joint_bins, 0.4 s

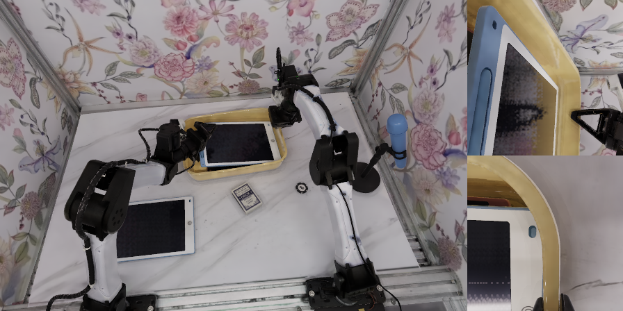R joints 9 149 146 -74 -7 3, 538 -209 68, 21 14 -97, 10 -99 -12, 8. L joints -22 122 67 33 23 -72, 497 35 95, 66 -67 -34, 11 -36 93, 89. Camera -84 -14 847, 55 -3 -84, -8 -100 -2

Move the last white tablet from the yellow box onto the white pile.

128 128 129 127 128 128 0 128 127 127 131 126 127 244
